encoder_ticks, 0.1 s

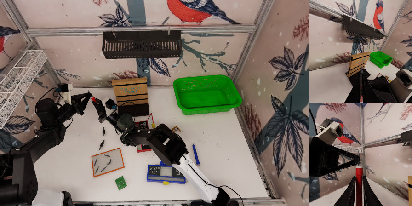R joints 50 148 101 71 -3 3, 428 218 230, 55 73 41, 81 -59 -3, 13. L joints 7 85 45 38 44 -14, 431 242 275, 80 -60 -2, -57 -77 27, 4. Camera -116 -58 876, 63 0 -77, -2 -100 -1
2622,3729,3198,2860,2016,2085,13,2128,3015,2565,2485,2551,1886,4

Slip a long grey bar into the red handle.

2622,3729,3198,2860,2016,2085,0,2129,3015,2568,2476,2562,1886,0
